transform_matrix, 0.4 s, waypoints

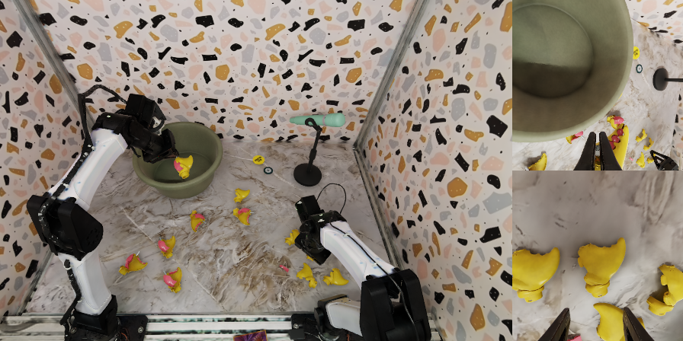R 200 -284 58, 15 -14 -98, -69 -72 -1, 49. L 444 156 248, 41 -37 -83, 14 -87 46, 4. Camera -161 -72 876, 65 -4 -76, -2 -100 3
right matrix: 0.703 -0.695 0.154 0.200 -0.681 -0.719 -0.139 -0.284 0.208 -0.007 -0.978 0.058; gripper: 0.049
left matrix: 0.900 0.143 0.411 0.444 0.310 -0.874 -0.374 0.156 0.306 0.464 -0.831 0.248; gripper: 0.004

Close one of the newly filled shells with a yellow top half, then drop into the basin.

right matrix: 0.686 -0.707 0.169 0.204 -0.687 -0.707 -0.168 -0.288 0.239 -0.001 -0.971 0.058; gripper: 0.050
left matrix: 0.844 0.017 0.536 0.571 0.254 -0.893 -0.371 0.154 0.472 0.450 -0.758 0.176; gripper: 0.000
